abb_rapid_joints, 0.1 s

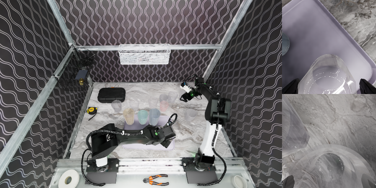R joints -9 126 100 -44 -22 -44, 508 -320 70, 39 32 -86, 63 -78 0, 89. L joints -74 102 68 -28 -16 -27, 162 -87 82, 38 -34 -86, -67 -74 0, 86. Camera -123 58 881, 63 0 -77, -1 -100 -1
T_ROB_R: MoveAbsJ [-8.7,125.6,100.2,-43.5,-21.9,-43.9], vmax, fine, tool0;
T_ROB_R: g_MoveTo 88.7;
T_ROB_L: MoveAbsJ [-74.4,102.1,67.5,-28.0,-15.5,-27.0], vmax, fine, tool0;
T_ROB_L: g_MoveTo 86.0;

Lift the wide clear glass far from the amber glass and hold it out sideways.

T_ROB_R: MoveAbsJ [-8.3,125.7,101.2,-42.9,-21.7,-43.0], vmax, fine, tool0;
T_ROB_R: g_MoveTo 80.8;
T_ROB_L: MoveAbsJ [-74.2,102.0,65.6,-26.7,-15.0,-27.1], vmax, fine, tool0;
T_ROB_L: g_MoveTo 86.9;
